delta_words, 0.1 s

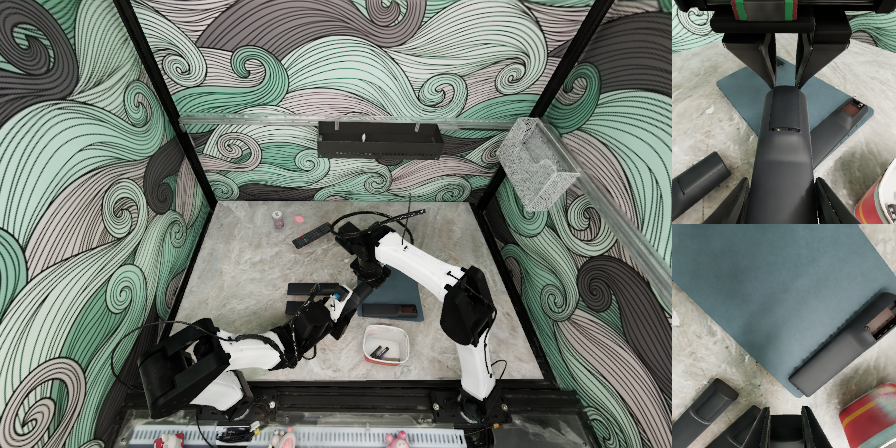R 121 778 432, 15 98 13, 71 -2 -70, 23. L 45 795 355, 63 41 66, 73 -1 -68, 45. Camera 901, 1 77 64, 100 -2 0

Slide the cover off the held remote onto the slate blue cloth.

R right 20 up 7 away 18 tipaway 3 cw 1 tipright 3 close 4 L left 5 down 11 near 3 tipnear 2 tipleft 2 close 45
